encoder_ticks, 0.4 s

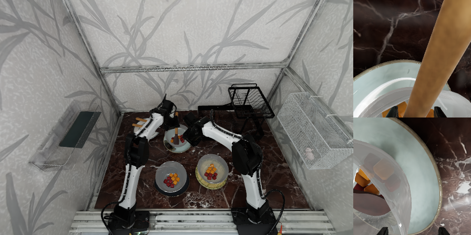R joints 35 121 100 -50 -5 75, 390 -17 89, 22 27 -94, -60 -72 -35, 44. L joints -22 136 124 -52 15 -27, 508 54 97, 30 -40 -87, -3 -91 41, 30. Camera -132 36 904, 67 1 -75, -3 -100 -4
2441,3422,3187,1478,1987,2906,44,1800,3593,3459,1456,2222,1739,30

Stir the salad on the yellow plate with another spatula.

2440,3403,3181,1469,1984,2891,44,1803,3580,3457,1443,2223,1735,30
